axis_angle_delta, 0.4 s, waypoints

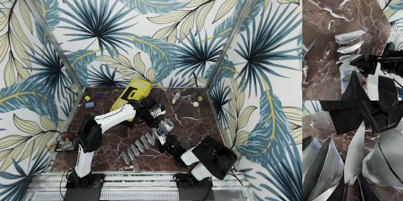R 237 -108 39, 66 54 -52, 63 -77 0, 21. L 281 -102 132, -9 -54 -84, -76 -50 40, 0. Camera -118 -58 894, 62 -1 -78, -1 -100 0

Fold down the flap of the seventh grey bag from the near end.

right gripper: 0.7
left position: -0.1 0.2 -0.3; rotation: 0.84 0.54 -0.04 1.1
